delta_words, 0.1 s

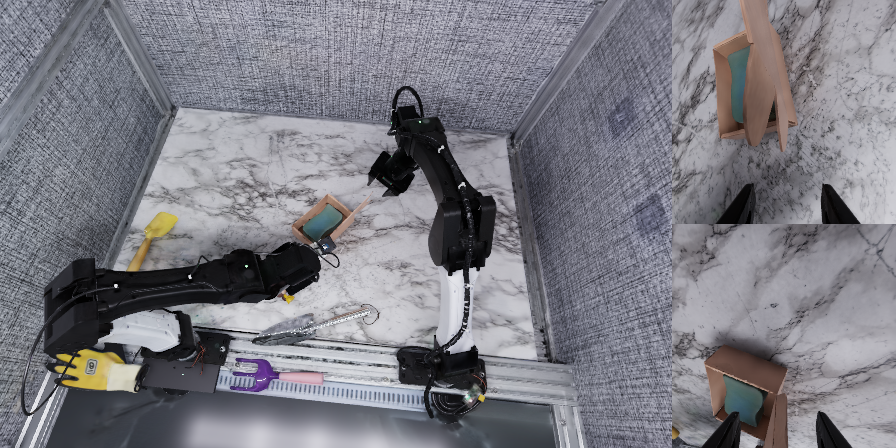R 124 802 526, -34 94 4, 80 31 -51, 46. L -63 791 316, 30 76 57, 55 36 -76, 42. Camera 915, 1 89 46, 100 -2 0

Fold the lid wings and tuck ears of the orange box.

R left 2 up 8 near 2 tipaway 1 ccw 1 tipleft 2 close 2 L open 1
